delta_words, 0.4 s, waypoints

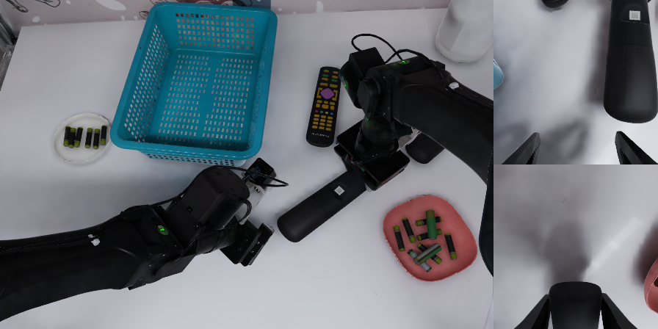R 178 680 340, 0 100 -3, 59 -2 -81, 47. L -15 673 259, 47 77 43, 71 -3 -71, 69. Camera 724, -3 88 47, 100 3 0

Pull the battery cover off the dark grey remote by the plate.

R right 5 down 22 away 11 tipaway 1 cw 3 close 46 L right 80 up 9 away 19 tipaway 7 cw 12 tipright 6 open 1
